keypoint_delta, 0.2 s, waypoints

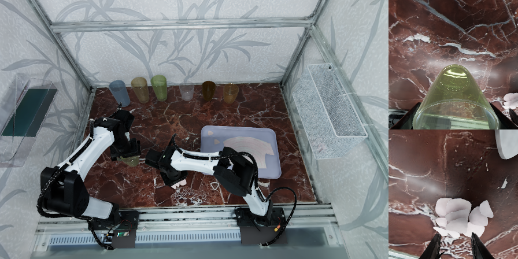R -90 925 289, 1 100 0, 89 0 46, 36. L -286 841 366, 0 100 -1, 97 0 24, 72. Camera 963, -1 86 51, 100 1 0

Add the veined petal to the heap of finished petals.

R500500500504500502496500498 L500500500480500495520500505
